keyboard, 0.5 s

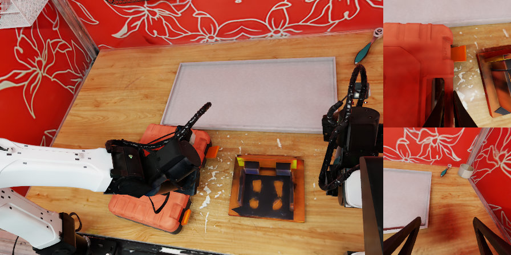R 228 613 412, 40 40 82, 92 -18 -36, 94. L -171 657 344, 24 85 47, 93 -7 -35, 16. Camera 705, -21 79 58, 97 26 0

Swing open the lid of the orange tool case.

L> a9 r20 w5 k1 q1 l5 x3
